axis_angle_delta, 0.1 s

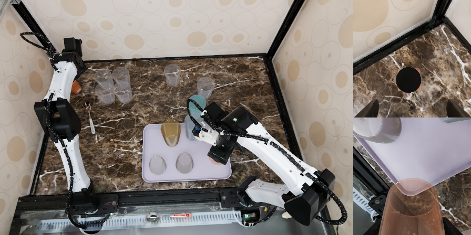R 142 -196 179, -1 1 -100, 84 -54 -1, 65. L 551 435 145, 35 53 -77, 84 -55 0, 76. Camera -101 -38 942, 46 -1 -89, -4 -100 -1

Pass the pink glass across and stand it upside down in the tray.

right position: 0.4 0.3 -0.4; rotation: 0.13 -0.89 -0.44 1.0; gripper: 2.4
left position: 0.3 0.0 -0.2; rotation: -0.09 -0.99 -0.11 0.9; gripper: 7.6
